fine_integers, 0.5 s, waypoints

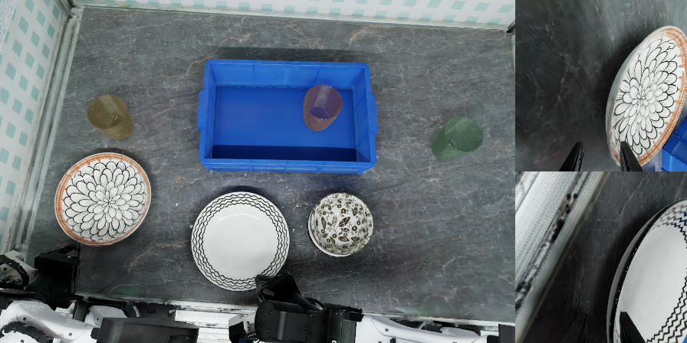R 83 31 35, 35 48 -80, 71 42 57, 27. L 117 408 59, 62 2 -78, 77 -19 61, 27. Camera 74 53 846, 29 1 -96, 7 -100 1
8276,3115,3533,13331,25701,9494,2711,11659,40770,5880,20283,16842,7196,2689

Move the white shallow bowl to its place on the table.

8587,3662,3653,13223,25676,9772,2778,11655,40772,6754,20455,16622,7247,2768
